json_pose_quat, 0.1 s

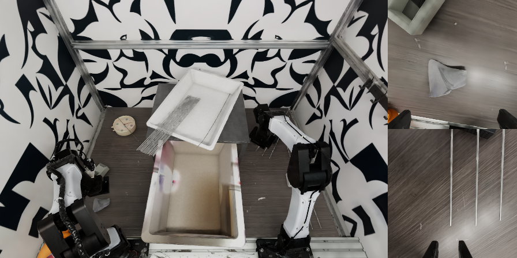R 430 -277 87, 16 -11 -98, -62 -79 -1, 23. L 183 423 103, 3 0 -100, 26 -97 1, 91. Camera -106 48 903, 61 -1 -79, 0 -100 1
{"right": {"position": [0.430, -0.277, 0.087], "rotation": [0.027, 0.940, -0.326, 0.096], "gripper": 0.023}, "left": {"position": [0.183, 0.423, 0.103], "rotation": [0.002, 0.991, 0.131, 0.016], "gripper": 0.091}}

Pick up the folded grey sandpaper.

{"right": {"position": [0.426, -0.278, 0.085], "rotation": [0.031, 0.941, -0.327, 0.084], "gripper": 0.021}, "left": {"position": [0.176, 0.422, 0.106], "rotation": [0.003, 0.991, 0.131, 0.002]}}
